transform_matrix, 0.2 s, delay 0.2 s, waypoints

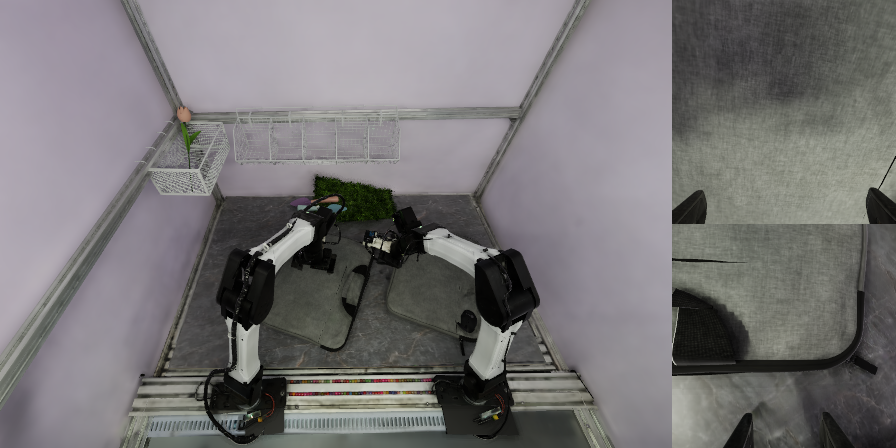R 391 -94 74, 26 42 -87, 93 -34 11, 35. L 340 131 84, 2 0 -100, -20 -98 0, 88. Camera -119 72 875, 64 -1 -77, -2 -100 0
right matrix: 0.252 0.932 0.261 0.391 0.841 -0.344 0.417 -0.094 0.479 0.114 -0.871 0.074; gripper: 0.035
left matrix: 0.981 -0.195 0.022 0.340 -0.195 -0.981 -0.002 0.131 0.022 -0.002 -1.000 0.084; gripper: 0.088

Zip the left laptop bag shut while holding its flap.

right matrix: 0.004 0.984 0.180 0.414 0.899 -0.083 0.429 -0.096 0.437 0.160 -0.885 0.072; gripper: 0.034
left matrix: 0.980 -0.198 0.021 0.340 -0.198 -0.980 -0.001 0.131 0.021 -0.003 -1.000 0.083
